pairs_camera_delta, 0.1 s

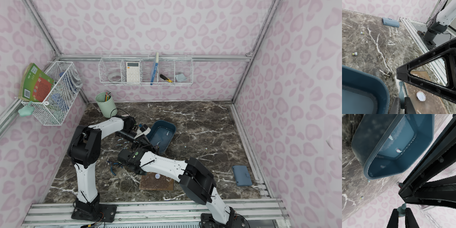R -74 177 814, 34 -25 91, -40 -91 -11, 10. L -110 178 835, 88 47 -1, -26 48 -84, 8. Camera 877, 0 -64 -76

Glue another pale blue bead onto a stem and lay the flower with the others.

R: position x=-5 y=+0 z=+0 rotation rx=+0.1 ry=+0.0 rz=+0.0 grip=-10 | L: position x=+0 y=+0 z=+0 rotation rx=+0.0 ry=-0.1 rz=+0.1 grip=-8
